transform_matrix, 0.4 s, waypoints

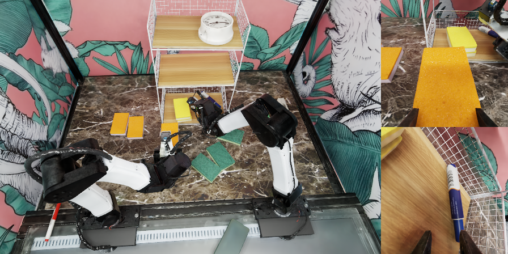R 453 -91 48, 86 -11 -50, 34 -61 71, 33. L 239 91 92, 93 -4 -38, -3 -100 3, 54. Camera -190 38 838, 57 -4 -82, -6 -100 0
right matrix: 0.388 0.341 0.856 0.453 0.782 -0.613 -0.110 -0.091 0.487 0.713 -0.504 0.048; gripper: 0.033
left matrix: 0.376 -0.035 0.926 0.239 0.018 -0.999 -0.045 0.091 0.926 0.034 -0.375 0.092; gripper: 0.054

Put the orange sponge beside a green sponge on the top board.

right matrix: 0.510 0.133 0.850 0.346 0.455 -0.880 -0.136 -0.153 0.730 0.456 -0.509 0.071; gripper: 0.034
left matrix: 0.389 -0.118 0.914 0.256 -0.046 -0.993 -0.108 0.084 0.920 0.000 -0.392 0.244; gripper: 0.013
